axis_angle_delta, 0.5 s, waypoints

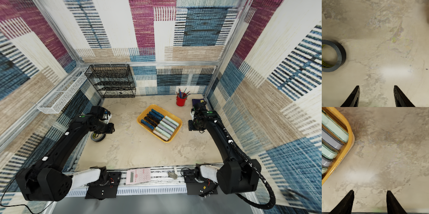R 270 -292 153, 24 1 -97, 0 -100 -1, 49. L 267 295 154, 25 0 -97, -1 -100 0, 50. Camera -49 -65 794, 63 0 -78, -2 -100 -1

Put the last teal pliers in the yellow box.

right position: -0.4 -0.3 0.2; rotation: -0.88 -0.20 0.43 0.7; gripper: 5.0
left gripper: 5.0
